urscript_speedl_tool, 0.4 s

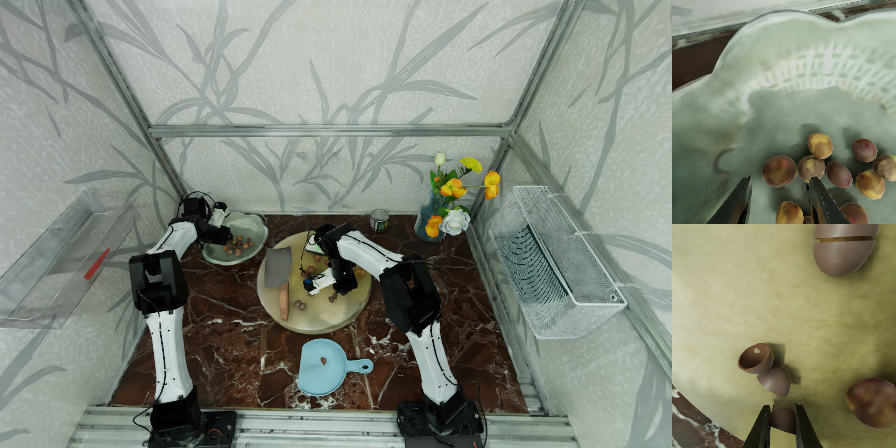R 5 819 453, 3 100 -5, -26 5 97, 20. L -434 839 693, 14 84 53, 97 -1 -24, 41. Camera 888, -2 75 67, 100 2 0

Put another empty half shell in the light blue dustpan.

speedl(in_tool([0.036, -0.049, -0.069, 0.00, 0.04, 0.02]), a=5) # right
rq_move(212) # right
speedl(in_tool([0.071, 0.016, -0.123, -0.05, -0.01, 0.07]), a=5) # left
rq_move(159) # left
